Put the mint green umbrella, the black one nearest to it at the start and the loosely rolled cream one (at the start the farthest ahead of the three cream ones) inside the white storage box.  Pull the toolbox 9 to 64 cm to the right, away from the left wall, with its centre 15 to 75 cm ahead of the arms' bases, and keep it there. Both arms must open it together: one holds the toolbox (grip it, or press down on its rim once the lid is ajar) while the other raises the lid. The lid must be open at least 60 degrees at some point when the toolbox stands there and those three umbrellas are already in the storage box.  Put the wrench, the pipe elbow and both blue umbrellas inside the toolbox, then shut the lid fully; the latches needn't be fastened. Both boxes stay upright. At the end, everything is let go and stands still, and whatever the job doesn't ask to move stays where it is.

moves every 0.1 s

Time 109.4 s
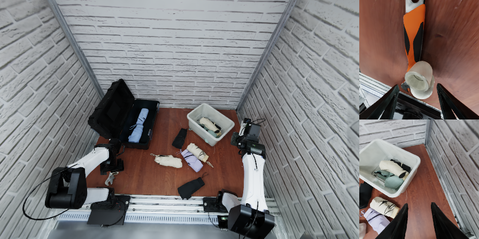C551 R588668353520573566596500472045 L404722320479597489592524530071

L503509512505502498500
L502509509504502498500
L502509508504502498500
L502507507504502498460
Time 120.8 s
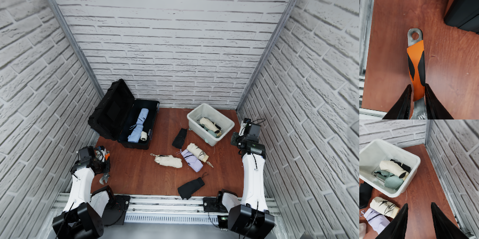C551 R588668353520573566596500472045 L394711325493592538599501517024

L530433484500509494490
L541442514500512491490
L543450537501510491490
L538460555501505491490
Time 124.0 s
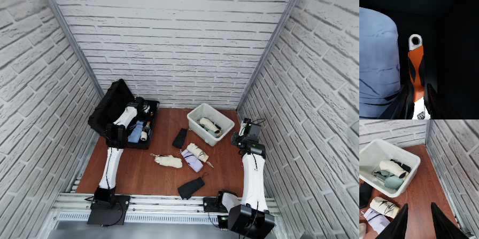C551 R588668353520573566596500472045 L444724425527592529596477485033

L502499498
L502499498
L501499498
hold
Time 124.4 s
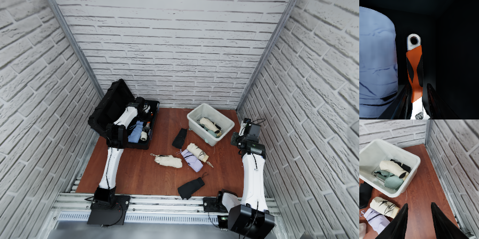C551 R588668353520573566596500472045 L445724425527592529596476485033

hold
hold
hold
hold
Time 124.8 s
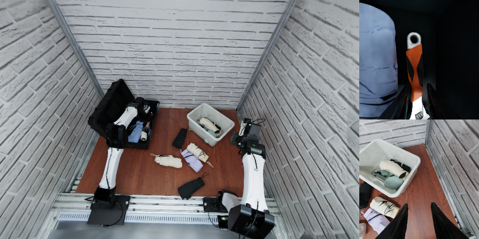C551 R588668353520573566596500472045 L445725424527592528596476486033

hold
L500498501
L500498501
hold
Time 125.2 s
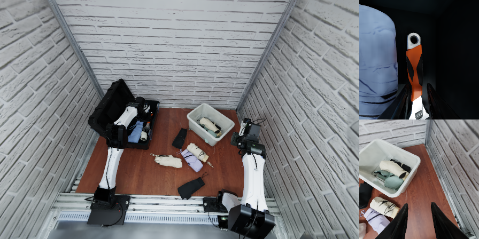C551 R588668353520573566596500472045 L445724425527592529596476486033

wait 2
L496481501503500500500
L492461501506500500500
L487435502510500499500
L484410503515500499500
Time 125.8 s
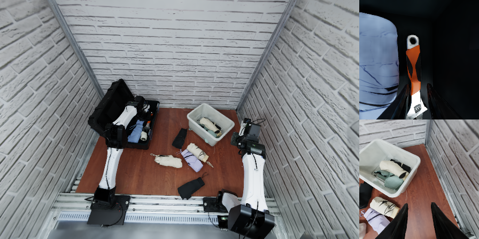C551 R588668353520573566596500472045 L445718424527591531596476485033

L481399491516499498500
L479402478515498497500
L481414460512497495500
L485425454511497494500
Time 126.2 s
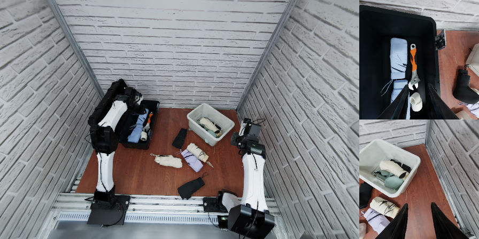C551 R588668353520573566596500472045 L439689415529586542596475484033

L487432451512496493500
L487433451513495492500
L481437448515493491540
L477440446516493491540
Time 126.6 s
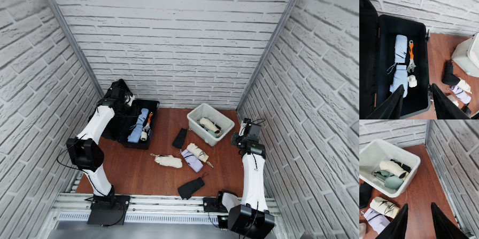C551 R588668353520573566596500472045 L435670396532580551595471486062

L468452443517493492540
L463461442518493492522
L458474441518493494512
L456480441519494495500
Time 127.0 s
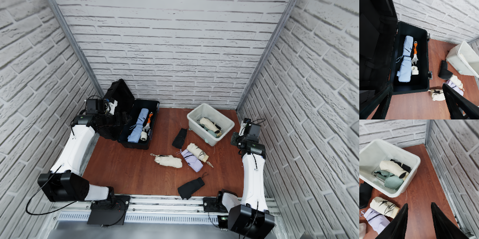C551 R588668353520573566596500472045 L421660375531569565593465493093

L456484443520496497500
L456487443521498498500
L457490443521501500500
L459492442520503502500
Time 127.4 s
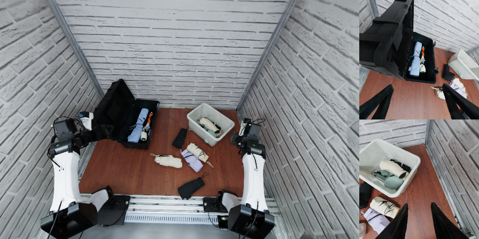C551 R588668353520573566596500472045 L401657355523555580593463499093

L461495441518505503500
L465499440517507503500
L470501465517509503500
L474496492518511505500
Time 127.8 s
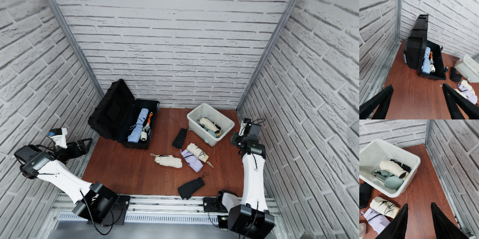C551 R588668353520573566596500472045 L382658338516546587594465501093

L488492533518511506500
L492489556517506508500
L498486565516503509500
L491485563513497508500
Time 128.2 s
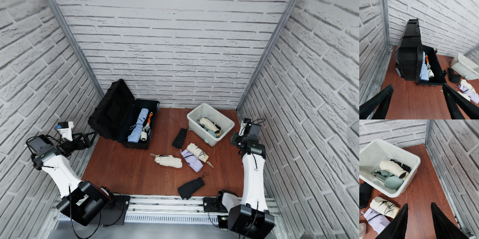C551 R588668353520573566596500472045 L384659354526537589594468486093

L483486542510493506500
L482490523507492504500
L486494509505494503500
L491497503504496502500
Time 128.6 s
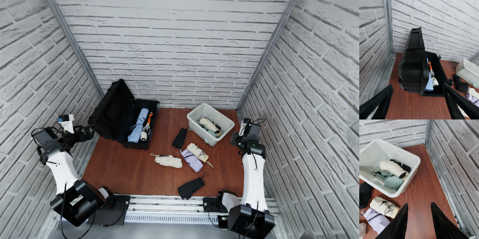C551 R588668353520573566596500472045 L381656361521532592595471488093

L495500502503498502500
L496502501
L497500500
L498498500
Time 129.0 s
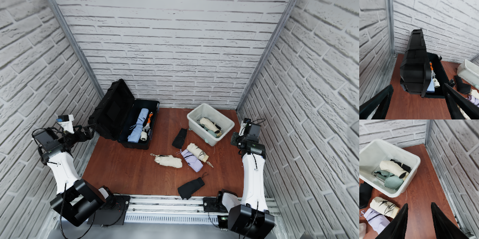C551 R588668353520573566596500472045 L380656362520531593595472489093

L499498499
hold
hold
hold
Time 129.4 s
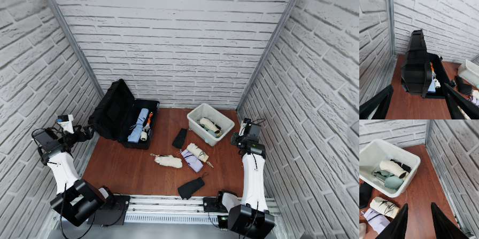C551 R588668353520573566596500472045 L380656362519531593596473489093

hold
hold
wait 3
L498504506
L496507512
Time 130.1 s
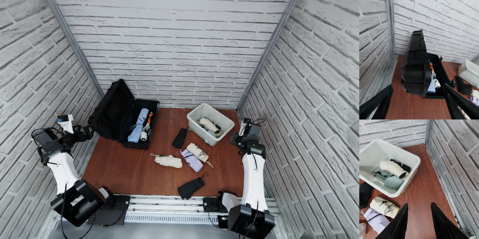C551 R588668353520573566596500472045 L379656362519530593596473489093

L498509520
L500511526
L504511530
L502509530
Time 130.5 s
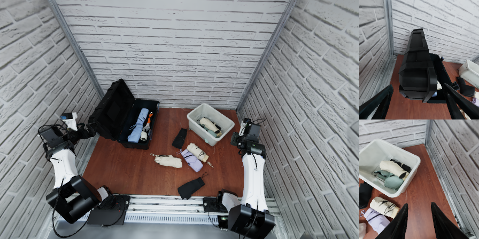C551 R588668353520573566596500472045 L380659369520531593595472488093

L500508531
L500508531
L501507531
L501506531
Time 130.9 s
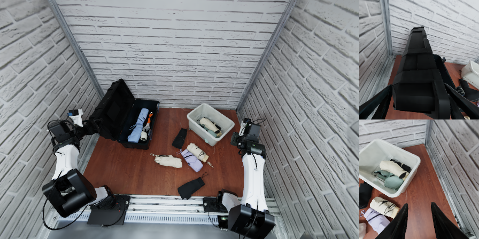C551 R588668353520573566596500472045 L382663377520532593596473489093

L499502523
L499502515
L506498508499499503460
L514494506500500508460
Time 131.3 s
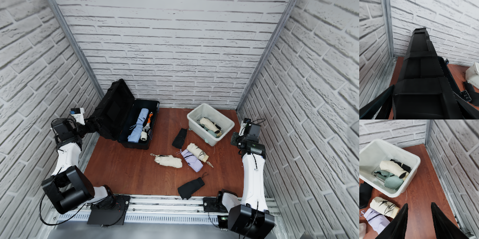C551 R588668353520573566596500472045 L381663380517531593596475491084

L529488504501501516460
L540485502502501523460
L545487499502501527460
L546489498503501528490
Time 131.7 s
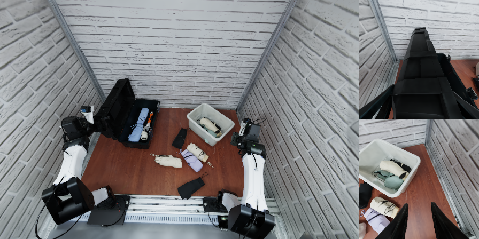C551 R588668353520573566596500472045 L392659380510532594600498490084

L547494497502501528490
L547497497502501528490
L547501497502501528490
L547504497502501528490
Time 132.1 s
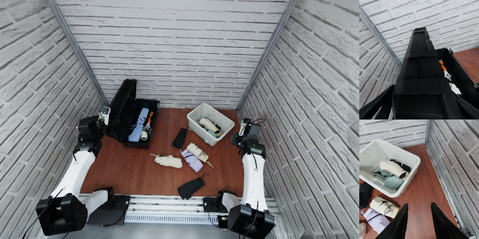C551 R588668353520573566596500472045 L406658378500531595595529491084

L546509497502501528490
L546512497502501528490
L544516497502502529490
L543519497502502529490
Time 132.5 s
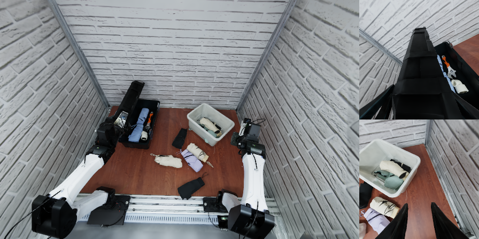C551 R588668353520573566596500472045 L420661377491526596582556492084

L542522498502502529490
L541526498502501529490
L539529498502501530490
L538532498501501530490
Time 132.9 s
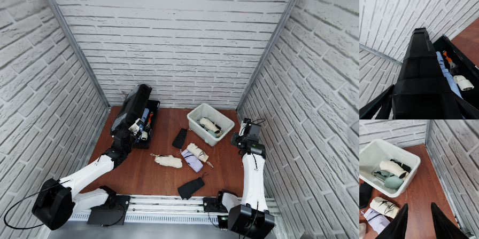C551 R588668353520573566596500472045 L432668375485520597561579494084

L535534499501502530490
L533536499501502530490
L530539499501502530490
L528541499501502530490
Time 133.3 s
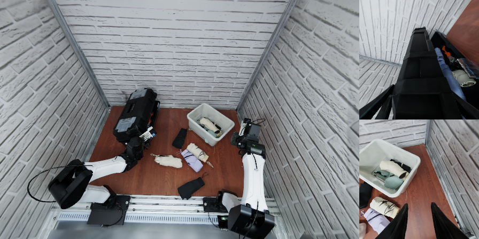C551 R588668353520573566596500472045 L441679374480511597535594497084

L522537500501502526490
L517531500500502522490
L512520500500503514490
L509512500499503508490
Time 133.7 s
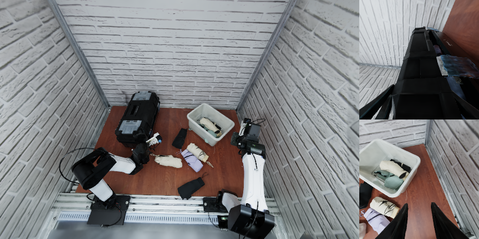C551 R588668353520573566596500472045 L445687374478505597516599498084

L507506500498503504514
L506503500498503503511
L508502491498503503510
L509498482
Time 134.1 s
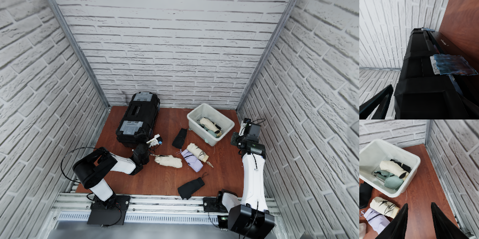C551 R588668353520573566596500472045 L446689373480508598512599495094

L509494475
L509491471503500498500
L508489470503499497500
L506488470504498496500
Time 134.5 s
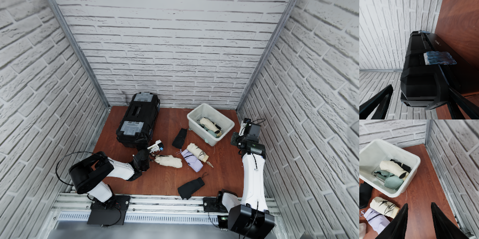C551 R588668353520573566596500472045 L449690364483508598508599493094

L507484464504497496500
L507483457504497495500
L503485468503496495500
L496495483501495497500
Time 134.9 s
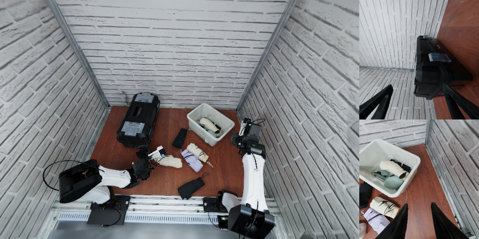C551 R588668353520573566596500472045 L453684353486505599514599497094

L492504495499494501500
L495506498499496502500
L498505498499497501500
L499505499
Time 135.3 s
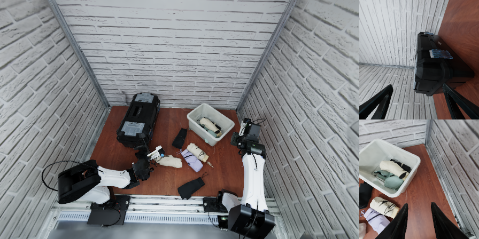C551 R588668353520573566596500472045 L451684352482505598513599498094

L500504499
L501503500
hold
hold
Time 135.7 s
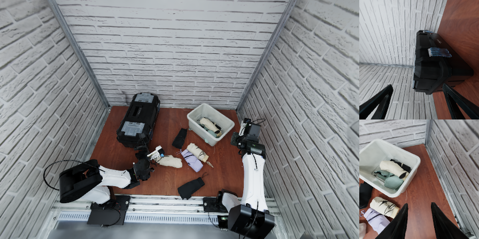C551 R588668353520573566596500472045 L451685352480505598512599497094

hold
L501498500
L501498500
L501498500
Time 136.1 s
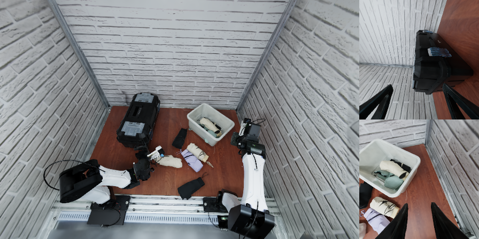C551 R588668353520573566596500472045 L451685352480506598512599497094

L501498500
L501498500
L501498500
L501498500
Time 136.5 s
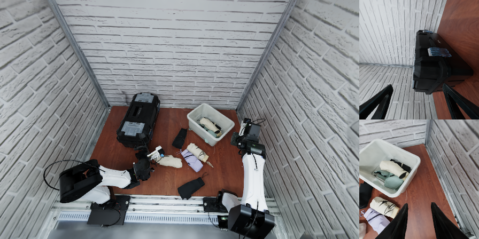C551 R588668353520573566596500472045 L451685352480506598512599497094

L501498500
L501498500
L501498500
hold
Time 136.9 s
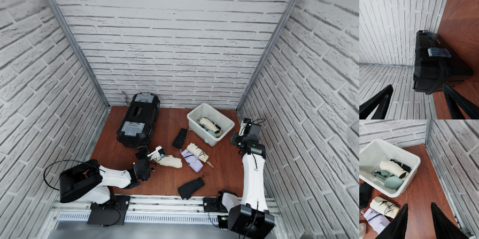C551 R588668353520573566596500472045 L451685352480506598512599497094

done
